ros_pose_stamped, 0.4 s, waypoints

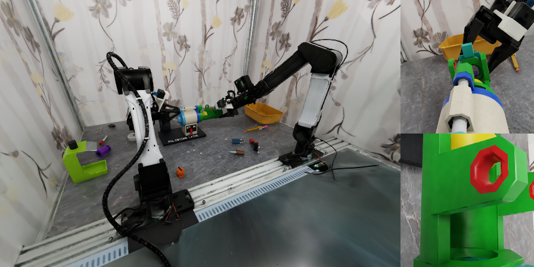R 388 -123 106, 63 52 -57, 68 -2 73, 56. L 390 118 151, 2 -100 -1, -97 -2 -24, 34. Camera -328 326 430, 80 -37 -48, -42 -91 0
right_pose: {position: {x: 0.3879, y: -0.1234, z: 0.1064}, orientation: {x: 0.551, y: 0.695, z: 0.452, w: 0.096}}
right_gripper: {position: 0.0561}
left_pose: {position: {x: 0.3895, y: 0.1180, z: 0.1508}, orientation: {x: 0.444, y: -0.554, z: 0.558, w: 0.430}}
left_gripper: {position: 0.0340}

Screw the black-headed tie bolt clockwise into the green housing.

right_pose: {position: {x: 0.3790, y: -0.1032, z: 0.1158}, orientation: {x: 0.518, y: 0.705, z: 0.478, w: 0.076}}
right_gripper: {position: 0.0153}
left_pose: {position: {x: 0.3984, y: 0.1241, z: 0.1474}, orientation: {x: 0.664, y: -0.249, z: 0.278, w: 0.649}}
left_gripper: {position: 0.0352}
